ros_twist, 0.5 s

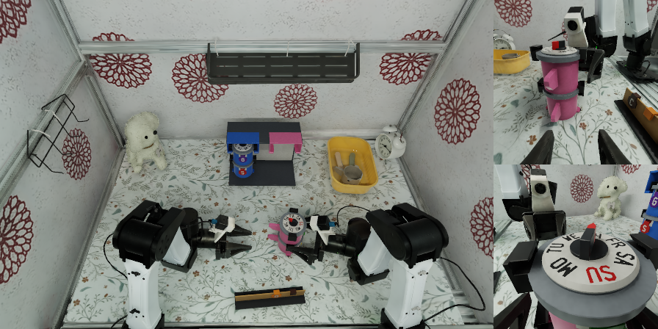R 273 -88 87, 29 95 -10, 96 -29 -3, 90. L 259 56 87, -3 -100 -7, -100 3 2, 41. Camera -124 62 897, 64 -1 -77, -2 -100 0

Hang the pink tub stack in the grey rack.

right_twist: {linear: {x: 0.000, y: 0.000, z: 0.000}, angular: {x: 0.02, y: 0.00, z: 0.00}}
right_gripper: {position: 0.091}
left_twist: {linear: {x: 0.000, y: 0.000, z: 0.000}, angular: {x: 0.00, y: 0.00, z: 0.00}}
left_gripper: {position: 0.042}
